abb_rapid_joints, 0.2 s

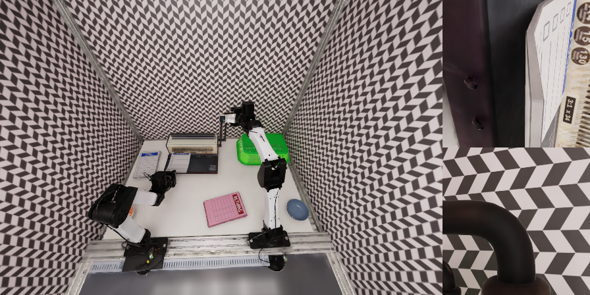R joints 9 124 127 -22 -16 -85, 618 -154 334, 85 42 -31, 35 -2 93, 54. L joints -14 95 24 47 -3 -94, 389 217 66, 89 -17 -43, 43 -2 90, 2. Camera -126 -61 883, 65 -3 -76, -5 -100 0
T_ROB_R: MoveAbsJ [9.3,123.9,127.2,-21.7,-16.1,-85.2], vmax, fine, tool0;
T_ROB_R: g_MoveTo 54.4;
T_ROB_L: MoveAbsJ [-14.5,95.4,23.9,46.7,-3.4,-94.5], vmax, fine, tool0;
T_ROB_L: g_MoveTo 2.5;

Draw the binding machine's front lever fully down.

T_ROB_R: MoveAbsJ [9.4,124.1,127.3,-22.1,-16.1,-85.0], vmax, fine, tool0;
T_ROB_R: g_MoveTo 21.1;
T_ROB_L: MoveAbsJ [-13.5,99.0,27.6,46.8,-3.7,-94.2], vmax, fine, tool0;
T_ROB_L: g_MoveTo 0.0;
